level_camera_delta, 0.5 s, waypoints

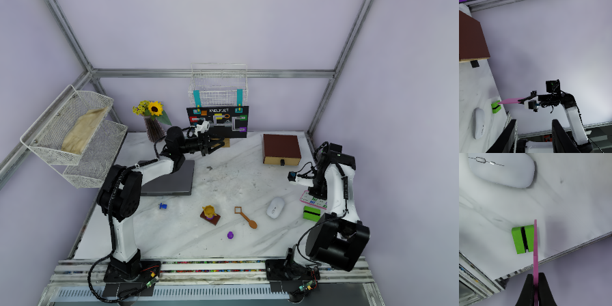R 342 714 376, 7 99 10, 37 -12 92, 4. L -30 608 555, 99 -6 13, -3 -98 -19, 32. Camera 881, 1 78 63, 100 -1 0

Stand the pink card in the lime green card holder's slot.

R497524486488488507496 L500500500500500500499
